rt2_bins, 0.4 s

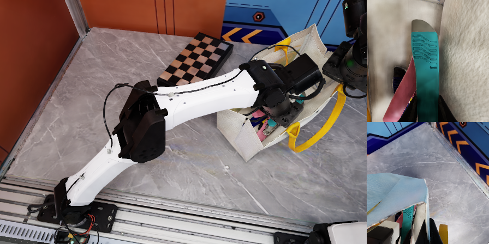R 331 -299 280, 53 -31 -79, -55 -83 -5, 4. L 322 -201 136, 41 -41 -82, -67 -74 4, 27. Camera -120 3 687, 55 9 -83, 16 -99 0

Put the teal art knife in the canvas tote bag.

0 127 128 127 128 129 128 255 129 127 125 129 128 128 254
